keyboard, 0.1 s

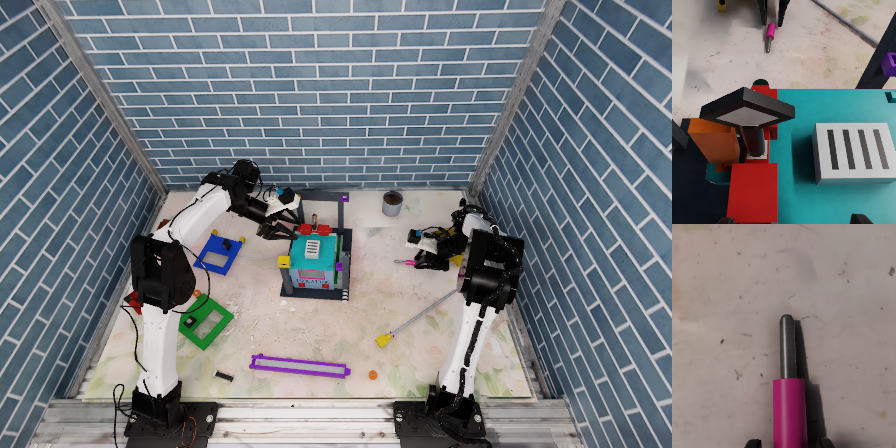R 241 853 535, -59 80 10, 19 2 98, 27. L -125 697 547, 82 56 -10, -9 -4 -100, 54. Camera 875, -1 78 63, 100 2 0

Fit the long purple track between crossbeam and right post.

R> d3 r4 s1 L> d1 r10 s11 i1 j2
